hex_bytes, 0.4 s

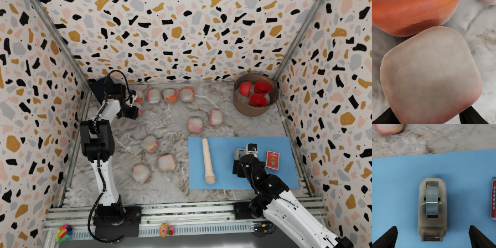R 278 888 295, 4 75 66, 100 0 -6, 86. L -294 951 590, 8 95 31, 97 0 -25, 60. Camera 978, 1 87 49, 100 -1 0

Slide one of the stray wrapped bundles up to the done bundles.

7C77DA9D17E580680716B8057FF7FE8008008005D1
